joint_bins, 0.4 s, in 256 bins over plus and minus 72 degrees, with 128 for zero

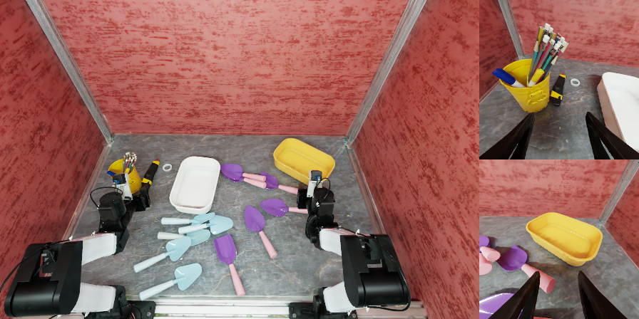R joints 2 85 25 40 3 0, 396 -302 108, 93 -4 -36, -2 -100 6, 50. L joints 4 81 20 41 0 -6, 377 325 108, 94 5 -35, 9 -99 8, 71. Camera -118 -45 892, 63 0 -78, 1 -100 1

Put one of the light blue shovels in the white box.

138 148 195 43 111 91 135 139 107 159 40 162 171 137
